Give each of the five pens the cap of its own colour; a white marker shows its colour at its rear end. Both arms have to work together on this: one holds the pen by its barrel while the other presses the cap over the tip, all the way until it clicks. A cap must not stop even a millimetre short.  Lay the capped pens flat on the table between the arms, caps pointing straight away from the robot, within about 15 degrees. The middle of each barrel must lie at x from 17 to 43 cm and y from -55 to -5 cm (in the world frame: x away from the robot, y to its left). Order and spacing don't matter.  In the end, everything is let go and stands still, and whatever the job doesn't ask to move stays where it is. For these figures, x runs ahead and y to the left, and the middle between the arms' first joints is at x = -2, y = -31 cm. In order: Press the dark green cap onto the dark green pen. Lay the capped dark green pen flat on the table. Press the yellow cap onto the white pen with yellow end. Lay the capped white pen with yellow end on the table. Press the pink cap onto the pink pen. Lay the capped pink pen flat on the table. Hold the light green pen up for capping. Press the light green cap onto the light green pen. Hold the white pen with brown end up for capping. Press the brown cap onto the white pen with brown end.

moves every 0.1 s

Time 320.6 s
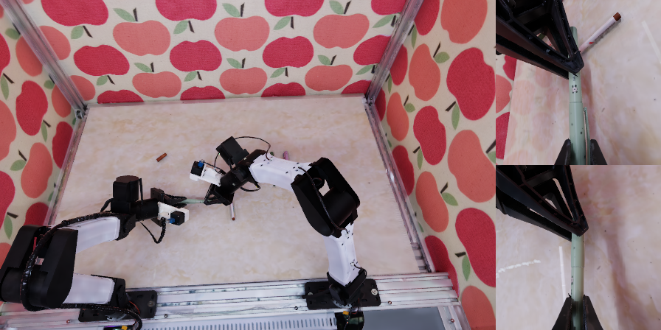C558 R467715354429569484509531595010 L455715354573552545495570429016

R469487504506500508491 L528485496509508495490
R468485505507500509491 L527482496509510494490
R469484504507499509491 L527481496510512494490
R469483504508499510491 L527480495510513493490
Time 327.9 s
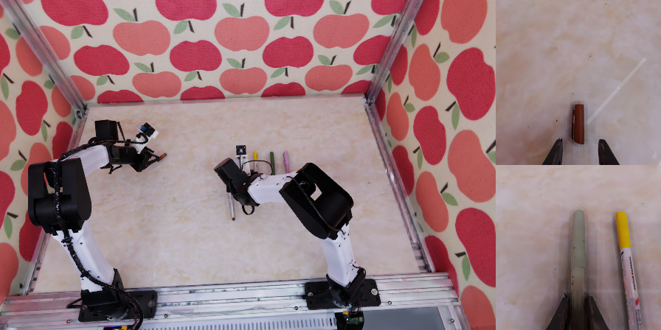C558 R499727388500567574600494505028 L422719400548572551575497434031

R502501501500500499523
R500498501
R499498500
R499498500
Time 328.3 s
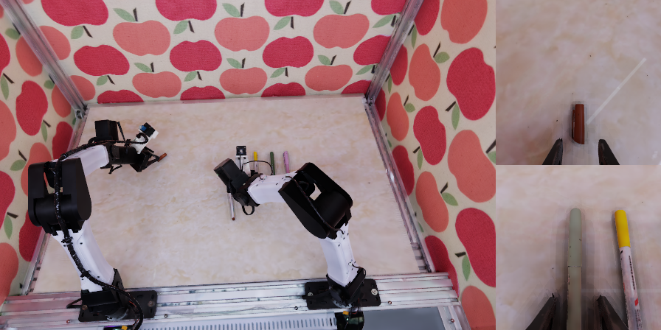C558 R499727388501567574600494505039 L422719400548572551575497434031

R499486500
R500475501
R499463495
R497451491
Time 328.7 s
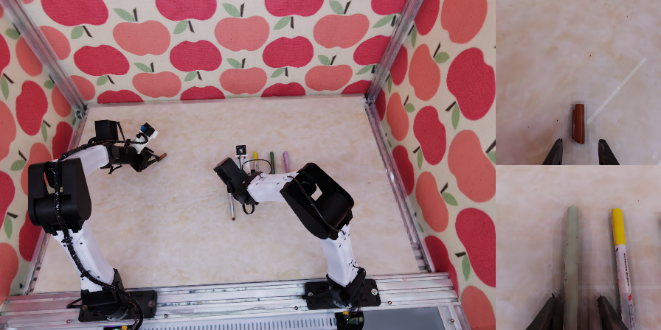C558 R500725387503569572599491505039 L422719400548572551575497434031

R492447476502498503500
R488450462502497504500
R486469439501495503500
R489488424500495501500
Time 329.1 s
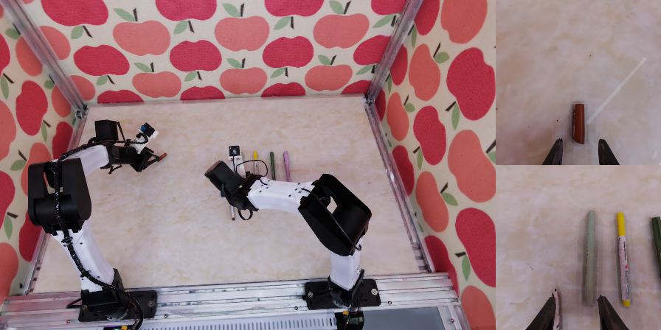C558 R494713374496568573599494512039 L422719400548572551575497433031

R495511425499496500488
R498523435500498500488
R501517459501502502491
R501506476502503504500
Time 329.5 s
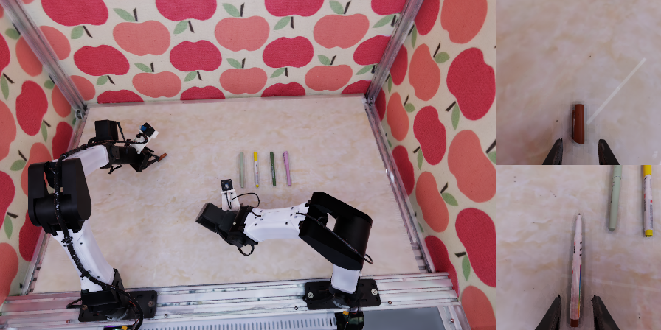C558 R490721352493570571598491519029 L422719400548571551574497433031

R500497492503504505500
R502497498502504503500
R502496500502503503500
R501496500502502502500
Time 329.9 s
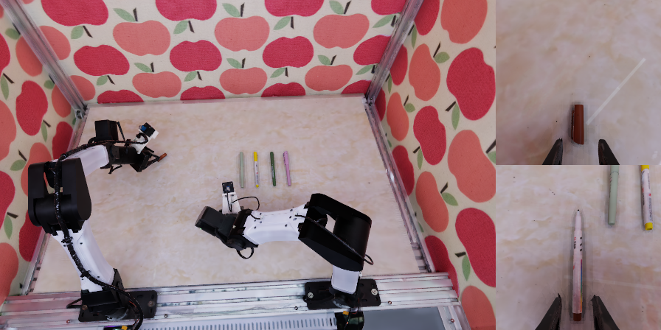C558 R491721352493570571598493516028 L422719400549571550574497433031

R501496500
R501496499
R501497499
R501497500
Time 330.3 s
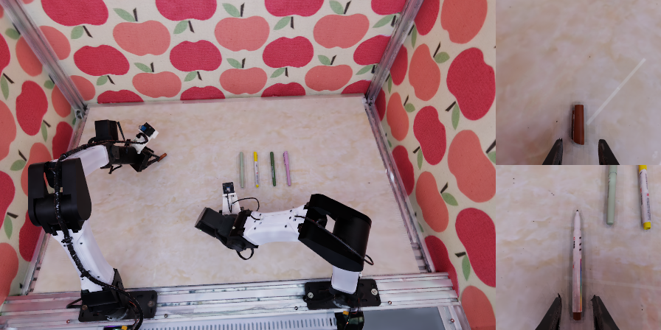C558 R491721351494569572599493515028 L422719401549571551574497433031

R500497500
R499496501
R499496501
R499496500
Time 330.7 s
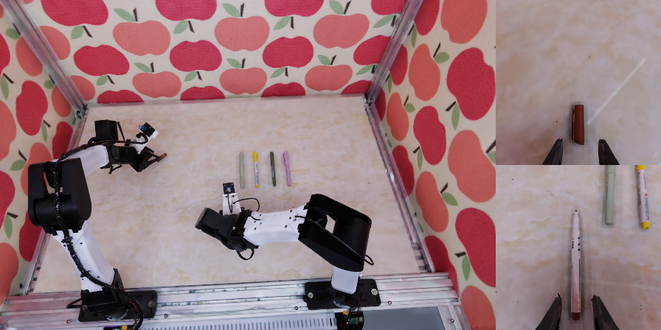C558 R491721351494569572599493515028 L422719401549571551574497433031

R499497500
hold
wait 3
R499500504 L501500501
R499500507 L502500502
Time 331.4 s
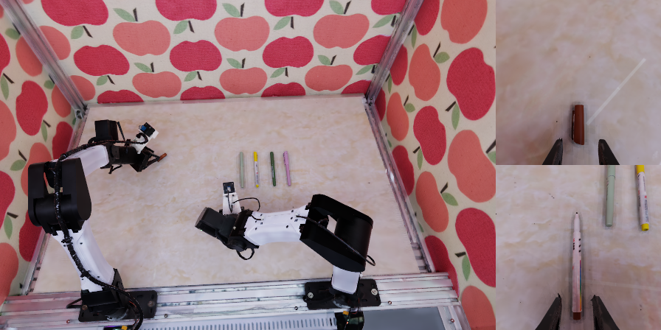C558 R491720351493568573599494515028 L422719401549571551574497433031

R497501517 L504500506
R494501525 L507501510500501500500
R492505529 L507505512
R488510527499497500500 L507508514
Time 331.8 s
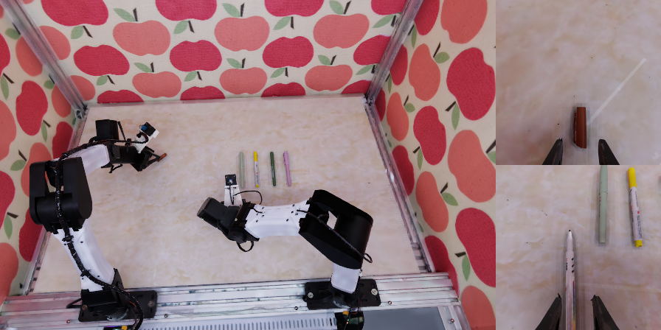C558 R492719359495567574599494512028 L422720402549571550574497433031

R487519516498496500500 L508514512
R488524509497495500500 L506517510
R489523504497496500500 L504517509
R491523501497496500500 L503517507
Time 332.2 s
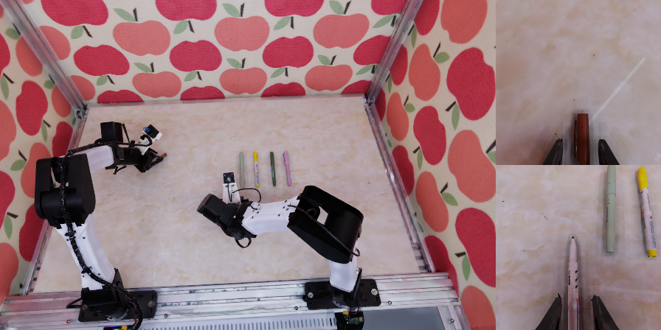C558 R490723362494566575599494513028 L423725403549571550573497432031

R494520501497497500500 L504514505
R496518500497497500500 L504512502
R497516499496498499500 L504509501
R498515499496498499500 L504508500
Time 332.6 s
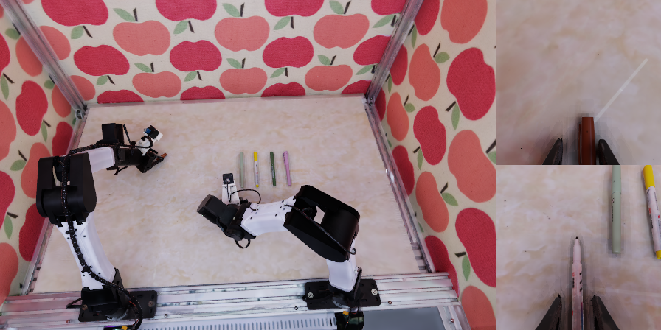C558 R489724362493566575599495514028 L423726404549570552574498432031

R499514499496498498500 L504508499
R498514499496498498500 L504508499
R499514499496498498500 L504508499
R498511499497498499500 L504507499
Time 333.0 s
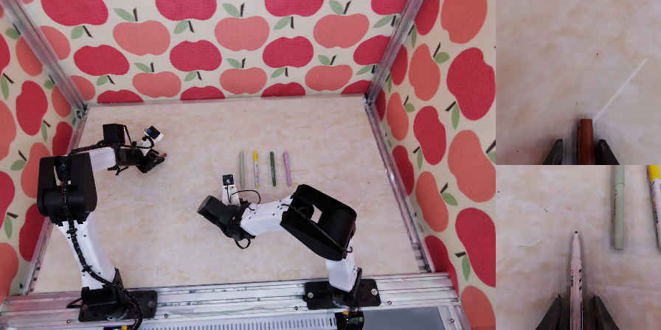C558 R490727362494567574599493515028 L424727404549570551573498432031

R498505500498498500472 L502505499498500500470
R498502500499499500472 L500503499499500501470
R499502500499499500490 L499504498498500501488
R500501499499500500492 L499503499498500501488
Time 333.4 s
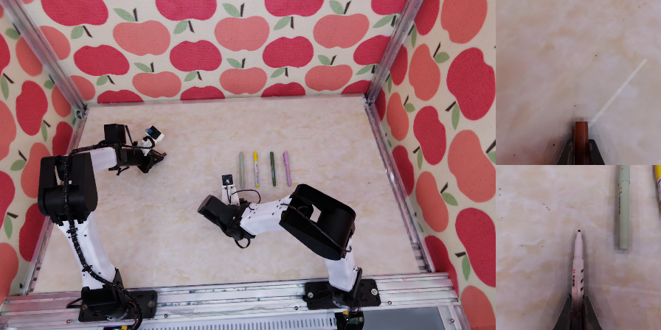C558 R489727362492568573599494516009 L424727405550570551573497432013

R500501499499500500492 L499503499498500501488
R500501499500500499492 L499503499
L499503499
L499503499
R501491499 L499490499
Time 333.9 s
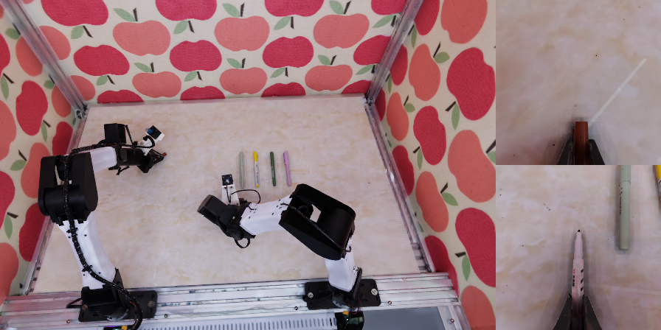C558 R489727362492568573599494516009 L424727405550571550573497432013

R501481499 L499478499
R499468499499497500492 L500465495502502502490
R497456499500494502492 L502453492505504503490
R490447499500484507492 L505444479514512509490
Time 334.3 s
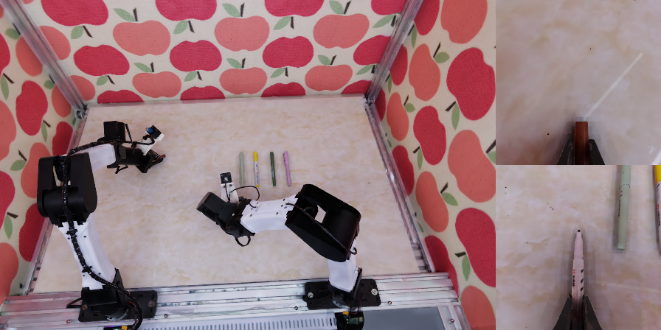C558 R489725361492570571598492519009 L424726402548574546574494432013

R484446499500475510492 L508438470522519514490
R477457496498461512492 L513443452533529519490
R472470491496449513492 L516452441540536522490
R466489486493440514492 L518461436547540522490
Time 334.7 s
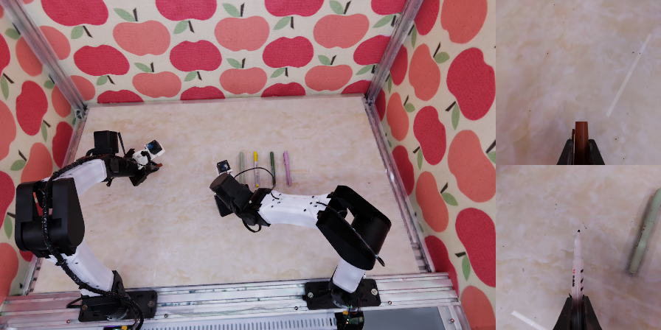C558 R484714362462573558586505550009 L428714383549572549552522417013

R459498483492435516492 L520462440554543520490
R456493479491434517492 L522466452554542514490
R456488476490435515492 L523470461552539509490
R461476477492444515492 L531477474543535504490
